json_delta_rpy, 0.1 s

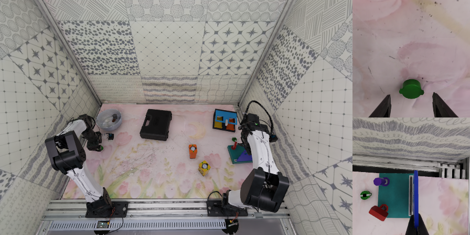R 240 -455 171, 2 -49 -87, -100 -7 2, 3. L 341 447 35, -1 0 -100, -97 -24 1, 57. Camera -106 -40 878, 63 -1 -78, -1 -100 1

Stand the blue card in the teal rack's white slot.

{"right": {"position": {"x": 0.3, "y": 0.1, "z": -0.3}, "grip": 0.00}, "left": {"position": {"x": 0.2, "y": 0.1, "z": -3.6}, "rotation": {"roll": 0.0, "pitch": 0.0, "yaw": -0.8}, "grip": 0.56}}
